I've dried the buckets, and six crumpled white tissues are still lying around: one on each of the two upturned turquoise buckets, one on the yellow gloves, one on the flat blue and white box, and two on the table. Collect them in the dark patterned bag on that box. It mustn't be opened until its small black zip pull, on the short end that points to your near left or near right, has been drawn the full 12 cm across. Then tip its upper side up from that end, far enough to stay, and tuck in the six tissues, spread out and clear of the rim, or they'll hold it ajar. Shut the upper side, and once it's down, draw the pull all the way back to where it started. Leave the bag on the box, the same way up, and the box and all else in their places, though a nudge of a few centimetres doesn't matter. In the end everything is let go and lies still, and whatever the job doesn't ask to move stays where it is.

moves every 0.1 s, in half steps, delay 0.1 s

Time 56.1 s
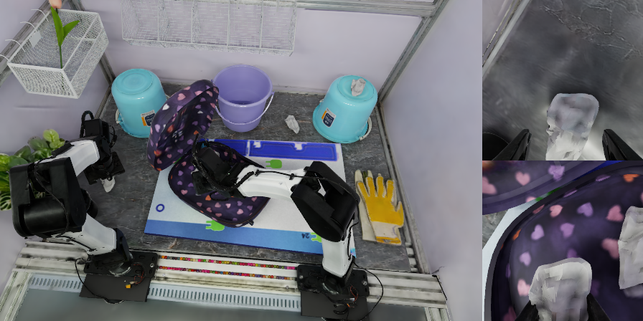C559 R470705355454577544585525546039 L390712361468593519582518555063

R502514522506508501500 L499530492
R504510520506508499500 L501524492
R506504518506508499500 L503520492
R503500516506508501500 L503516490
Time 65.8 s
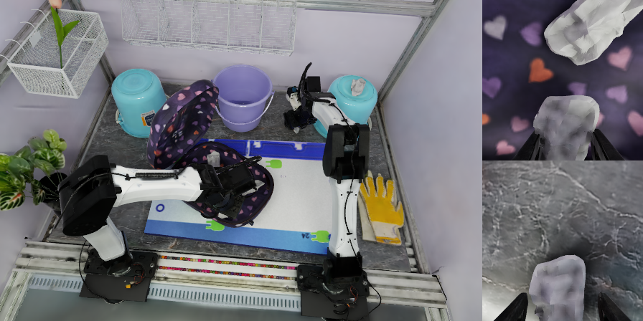C559 R555716425484590541593500536062 L497707332519596521589492456043

R496510500 L488518501
R496508500 L488518501
R496508500 L488518501
R496508498 L490514503
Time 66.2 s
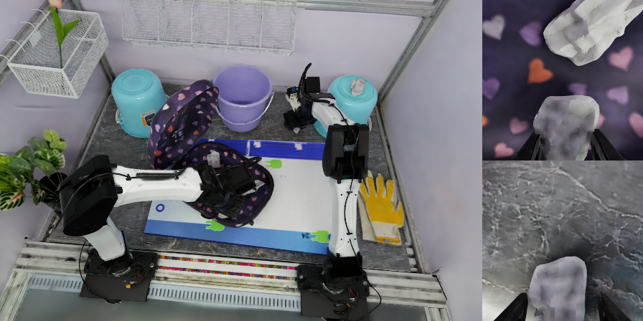C559 R555716425484590541593501536062 L497708332519596521589492456043

R498506500 L492508503
L496504502
R502498502
R504498502
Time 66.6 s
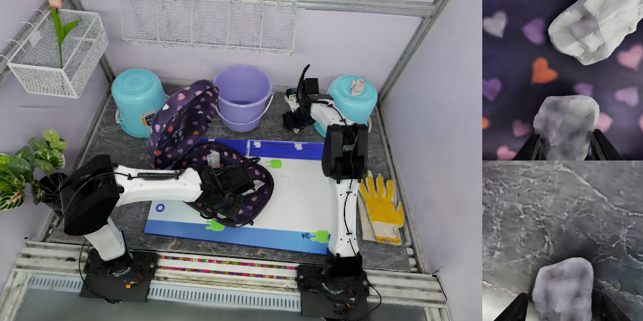C559 R554717425483590541594501535062 L496709333519596521589492455043

hold
hold
hold
R502500500500498500495 L498500498498500500515
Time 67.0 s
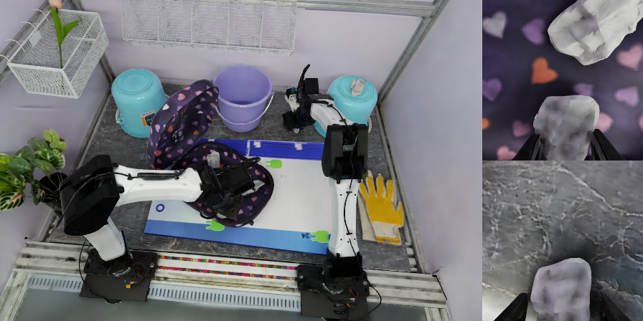C559 R554717425484590541594500535062 L496709333519596521589493455043

R502502500500498500495 L498500498498500500515
R500502500500498500492 L498480496500500500510
R500502500500500500492 L495460494
R502504500500500500492 L491440493500502498500
